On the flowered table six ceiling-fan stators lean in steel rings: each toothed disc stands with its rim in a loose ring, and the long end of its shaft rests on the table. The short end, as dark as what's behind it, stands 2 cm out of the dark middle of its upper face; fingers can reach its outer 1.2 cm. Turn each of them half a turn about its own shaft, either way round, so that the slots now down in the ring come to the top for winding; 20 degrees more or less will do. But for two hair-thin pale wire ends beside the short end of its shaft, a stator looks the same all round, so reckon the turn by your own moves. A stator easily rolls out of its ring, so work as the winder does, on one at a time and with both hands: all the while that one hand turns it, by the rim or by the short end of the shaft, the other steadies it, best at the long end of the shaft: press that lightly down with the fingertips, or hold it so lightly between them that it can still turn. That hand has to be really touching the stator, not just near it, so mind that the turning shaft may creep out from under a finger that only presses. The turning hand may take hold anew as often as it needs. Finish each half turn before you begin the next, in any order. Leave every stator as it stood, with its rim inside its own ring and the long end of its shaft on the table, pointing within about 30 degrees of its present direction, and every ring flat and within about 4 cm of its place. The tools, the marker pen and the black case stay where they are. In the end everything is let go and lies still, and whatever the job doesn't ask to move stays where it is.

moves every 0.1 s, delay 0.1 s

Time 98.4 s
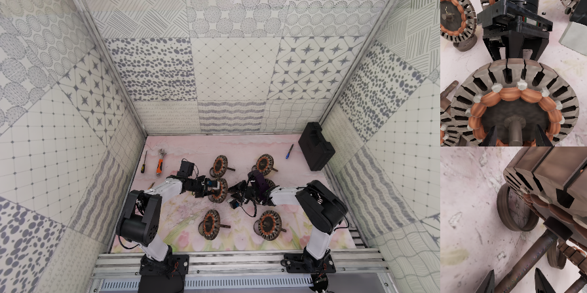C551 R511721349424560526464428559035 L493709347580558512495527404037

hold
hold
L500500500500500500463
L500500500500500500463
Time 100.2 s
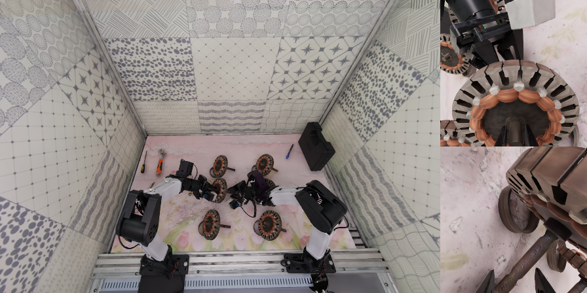C551 R510721349423559525464428559035 L492708347581558511464564432017

R502501502 L504498501509505501490
R502501502 L504498501508504500490
R502501502 L504498501506503500490
R502501502 L504498501506503500490
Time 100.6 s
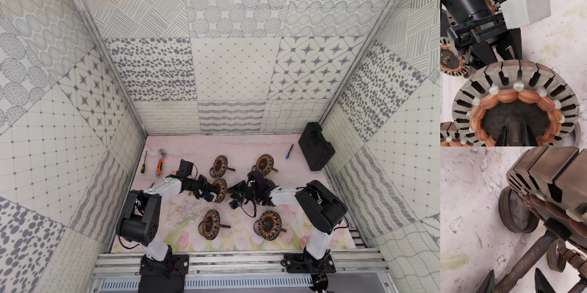C551 R510721349423559525464428559035 L492708347581558511462566435017

R502501502 L501499501506505500521
R502501501 L499500501506507500521
R502501502 L499500501496500499518
R502501502 L498501500483490498500
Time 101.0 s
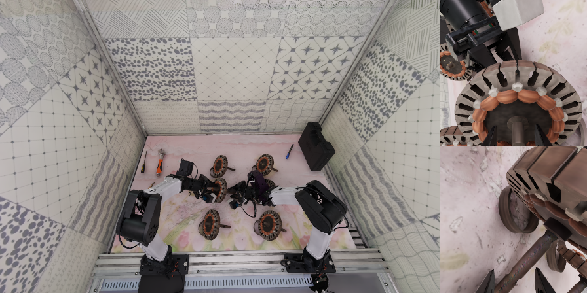C551 R510721349423559525464428559035 L492708348581558511458570442037

R502501501 L497502497467479496500
R502501501 L497503497456471495500
R502501501 L497503497456471495500
R502501501 L497503497460474496500
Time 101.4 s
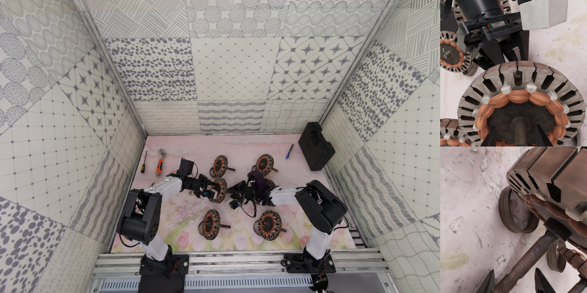C551 R510721349423559525464428559035 L493708348581557510469557424037

R501501501 L497503497471481497500
R501501501 L497503497479487498500
R501500501 L497503498485491499500
R501500502 L497503498488493499500
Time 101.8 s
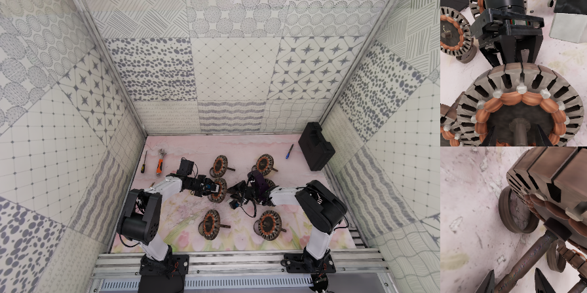C551 R510721349423559525464428559035 L493708348581557510483541410037

R501500502 L497503498490495499500
L497503498491495499500
R501499502 L497502498493496499500
L498503498494497500500
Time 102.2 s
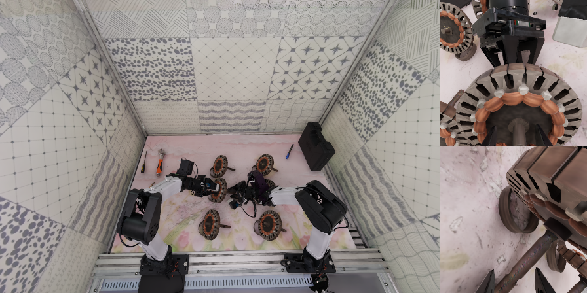C551 R510721349423559525464428559035 L493708347581557510486536408037

L498503498496498500500
L498502498
L499502499
L499502499
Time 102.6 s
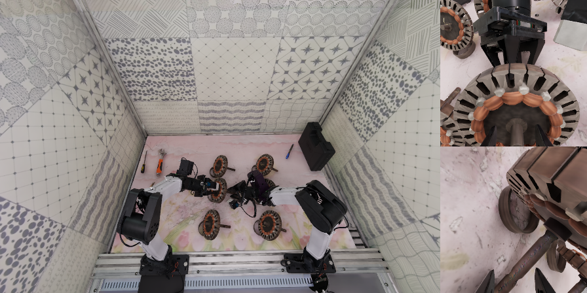C551 R510721349423559525464428559035 L493708347582557509488532406037

hold
hold
hold
hold
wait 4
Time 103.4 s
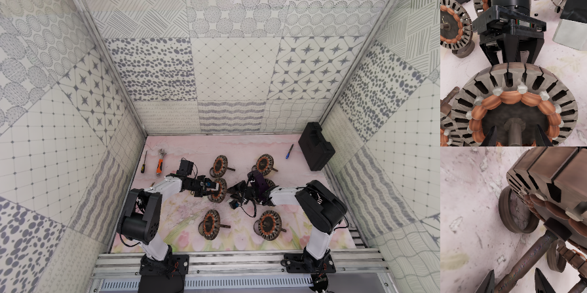C551 R510721349423559525464428559035 L492708347582557509488532406037

hold
L499500501501501501463
L499501501501501501463
L499501501501501501484
L499501500500501501484
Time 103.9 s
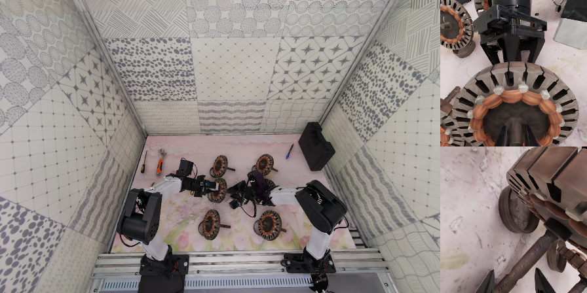C551 R510721349423559525464428559035 L492708347582557509488532406017

L500500500509506502484
L501498501517512502490
L501498501530521504490
L500499500542529505490
L500499501542528505490
L500499502537525505490
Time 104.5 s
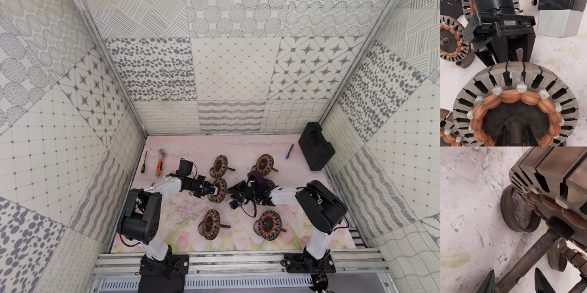C551 R510721349424560525463428559035 L492708347582557509474551418018

L500498502526518504490
R498499500 L500498502518512503490
R498498500 L501498502512507502490
R498498500 L501498502508505502490
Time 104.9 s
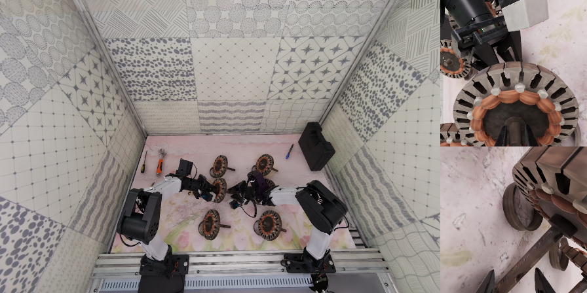C551 R511722349425561525463429560035 L492708347582557509461566435017

R498498500 L501498502507504502490
R498498500 L501498502507504502490
R498498501 L501498502506503502490
R498498500 L501498502504502501490
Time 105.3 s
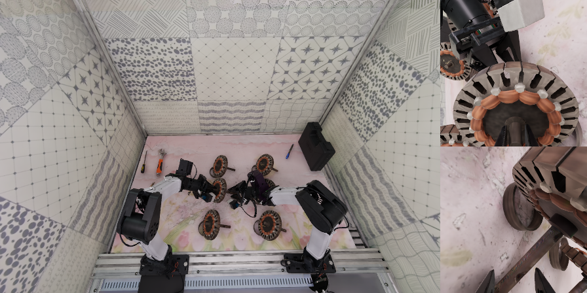C551 R511722349425561525463429560035 L492708347582557509460568438017

R498498500 L501498502503502501490
R498498500 L501498502503501501490
R498498500 L501498502
R498498501 L501498502
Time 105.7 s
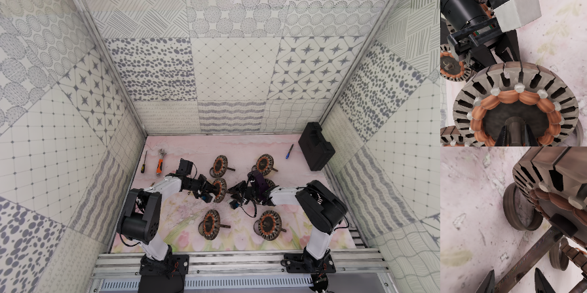C551 R511722349425561525463429560035 L492708347582557509458568440017

R498498500 L501498502
R498498501 L501498502
R498498501 L501498502
R498498501 L501499502
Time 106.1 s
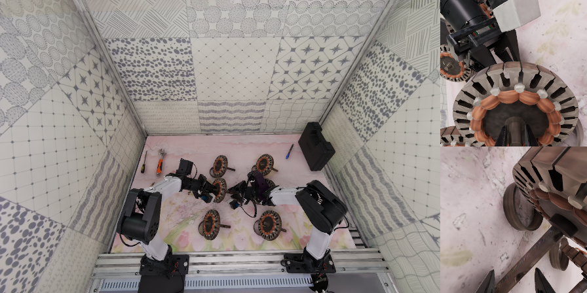C551 R511722349425561525463429560035 L492708347581558509458569441017

R498498500 L501498502
R498499501 L501498502
R499499500 L501499501
R498498500 L501499501
R499499501 L501499501
R499499500 L501499501
R499499501 L501499501
R499499501 L500500502500501500521
R499499501 L499501502500502500521
R499499500 L499501502492497499518
L497503498482491497500
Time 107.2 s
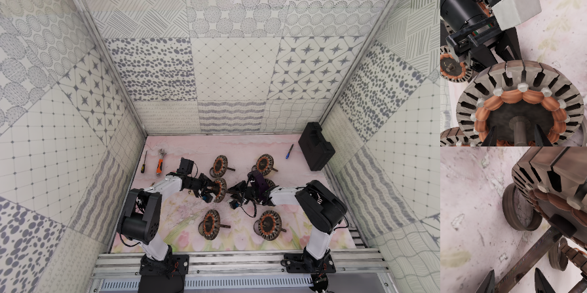C551 R510722349424560525463429559035 L492707348580559510455570445037

L497505495468482495500
L497506494457474494500
L497505494456474494500
L497505494459476494500
